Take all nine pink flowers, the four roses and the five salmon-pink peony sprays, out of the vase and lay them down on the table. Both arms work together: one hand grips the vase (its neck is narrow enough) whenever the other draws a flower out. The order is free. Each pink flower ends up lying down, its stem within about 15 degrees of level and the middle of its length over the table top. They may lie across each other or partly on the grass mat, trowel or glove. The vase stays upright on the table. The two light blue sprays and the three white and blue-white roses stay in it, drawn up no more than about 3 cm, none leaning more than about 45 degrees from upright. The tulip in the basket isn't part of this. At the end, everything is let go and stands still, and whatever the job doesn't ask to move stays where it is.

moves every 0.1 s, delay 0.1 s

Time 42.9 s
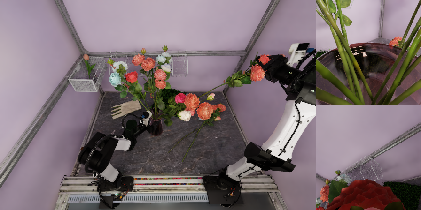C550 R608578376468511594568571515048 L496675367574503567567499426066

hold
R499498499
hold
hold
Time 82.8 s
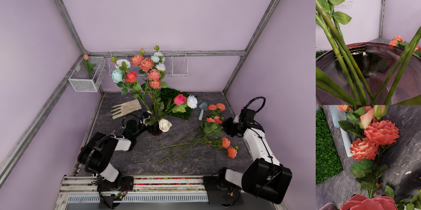C550 R603689356485583554552553433030 L496676367574504567568499426066

R521551513489505499500
R517538510493504498500
R515529508495503498500
R512518506498503499500
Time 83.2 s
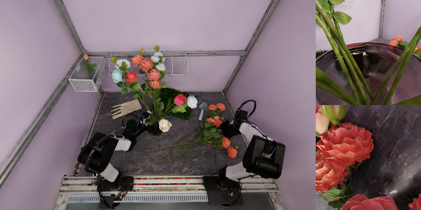C550 R607707359486590541550542424030 L496676367574504567568499426066

R509512505
R507506504500502500500
R506504503
R505503502500502500533
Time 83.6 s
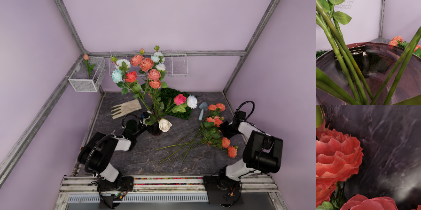C550 R609711360487591539549540423030 L496676367574504567568499426066

R505501502500502500533
R504500501500501500520
R503500501
R503500501
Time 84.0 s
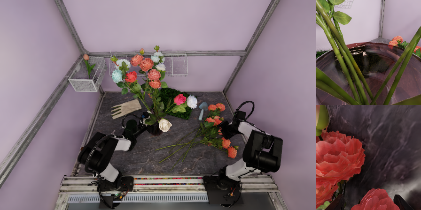C550 R609711360488591539549540423062 L496676367574504567568499426066

R503500501
R502499501
R501498502
R500497502
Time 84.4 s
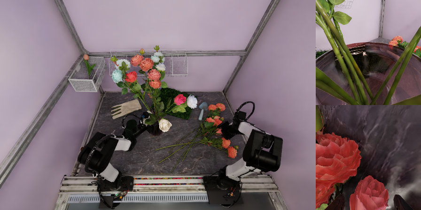C550 R610712359488592538548539422062 L496676367574504567568499426066

R500497502
R500498501
hold
hold
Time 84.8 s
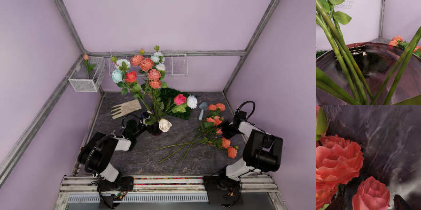C550 R610711360488591539548540422062 L496676367574504567568499426066

hold
R500494497
R500488495
R503475492
R504463490
R503449488
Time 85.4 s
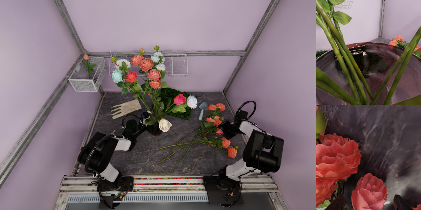C550 R611708359488592538547539421062 L496676367574504567568499426066

R500444485502498499500
R477447484510494495500
R456453484518491490500
R441455484524488487505
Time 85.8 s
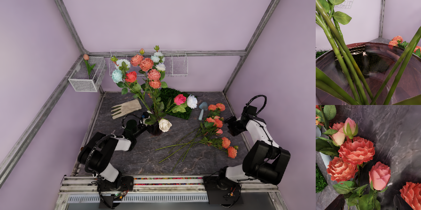C550 R611691357491589546550543425062 L496676367574504567568499426066

R440454488528489485505
R450453494532492485507
R454453497534493485505
R458452497535494486506
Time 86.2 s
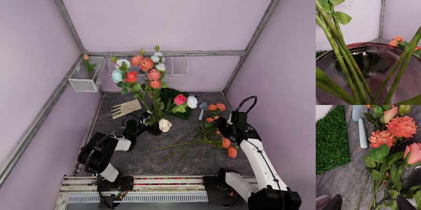C550 R589676352491573568570553452069 L496676367574504567568499426066

R460450498536495487500
R462447497538496488506
R462445495539497489505
R461441492540498490507
